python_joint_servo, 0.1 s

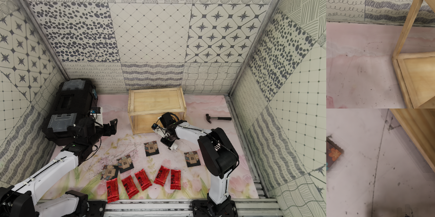R joints 33 108 69 -33 2 -27, 343 -93 30, 26 14 -96, 82 -55 15, 40. L joints -15 66 36 5 -3 -9, 365 219 192, 89 -19 -42, -13 -98 15, 86. Camera -104 -49 882, 63 -2 -78, -1 -100 2
right.servo_j([0.575, 1.883, 1.202, -0.574, 0.031, -0.467])
right.gripper.move(0.040)
left.servo_j([-0.253, 1.144, 0.637, 0.088, -0.055, -0.165])
left.gripper.move(0.086)

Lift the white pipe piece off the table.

right.servo_j([0.574, 1.889, 1.171, -0.541, 0.046, -0.445])
right.gripper.move(0.029)
left.servo_j([-0.257, 1.092, 0.615, 0.092, 0.042, -0.094])
